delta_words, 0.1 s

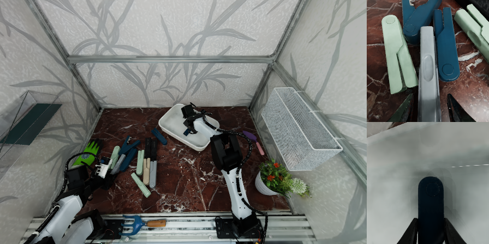R 63 756 595, 7 83 56, 76 32 -57, 30. L -372 764 281, 23 72 66, 95 -1 -31, 44. Camera 795, 0 77 64, 100 0 0

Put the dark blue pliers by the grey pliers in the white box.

R left 1 down 3 away 1 ccw 1 close 7 L close 1
